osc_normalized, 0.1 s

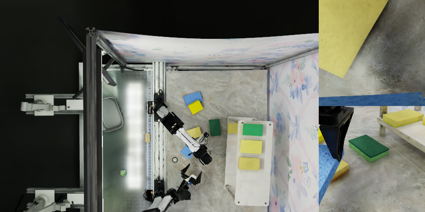R 235 -101 129, 53 82 -20, 84 -54 3, 92. L 233 59 112, -1 2 -100, 75 -66 -2, 68. Camera 5 357 2005, 0 -2 -100, 100 0 0

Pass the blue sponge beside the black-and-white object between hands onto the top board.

[0.000, 0.000, 0.000, 0.000, 0.000, 0.000, -0.99, 0.098, -0.052, 0.035, -0.015, -0.020, 0.079, 0.43]
